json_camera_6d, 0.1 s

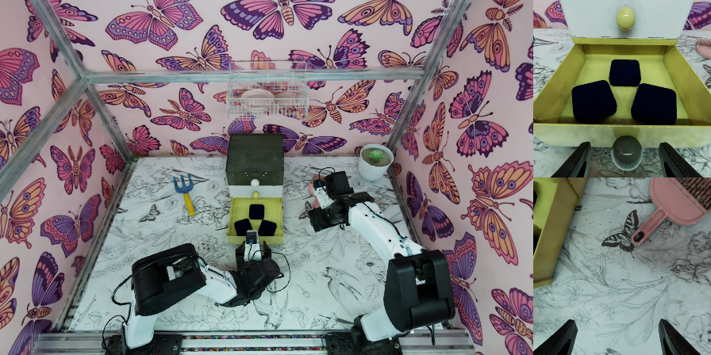R 185 137 896, -12 30 95, 94 -27 21, 74. L -42 227 925, 1 -50 87, 100 -2 -2, 60. Camera 907, -1 -64 -77
{"right": {"position": [0.185, 0.137, 0.896], "rotation": [-0.314, -0.917, 0.246, 0.941, -0.267, 0.205], "gripper": 0.074}, "left": {"position": [-0.042, 0.227, 0.925], "rotation": [-0.023, -0.866, -0.499, 1.000, -0.016, -0.018], "gripper": 0.060}}

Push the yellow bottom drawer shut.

{"right": {"position": [0.185, 0.137, 0.896], "rotation": [-0.314, -0.917, 0.246, 0.941, -0.267, 0.205], "gripper": 0.075}, "left": {"position": [-0.025, 0.188, 0.966], "rotation": [-0.006, -0.867, -0.499, 0.998, 0.025, -0.055], "gripper": 0.059}}
